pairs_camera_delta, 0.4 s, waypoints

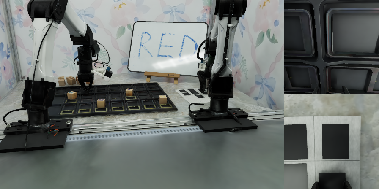R 298 -21 1148, -7 77 64, 98 -7 20, 30. L -251 -22 1111, -2 93 37, 15 37 -92, 27. Camera 373, 0 -95 -32

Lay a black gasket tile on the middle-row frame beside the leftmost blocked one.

R: position x=-72 y=-67 z=-31 rotation rx=+2.5 ry=-14.5 rz=-4.3 grip=-6 | L: position x=-34 y=-66 z=-52 rotation rx=+7.9 ry=-9.0 rz=-14.0 grip=+1
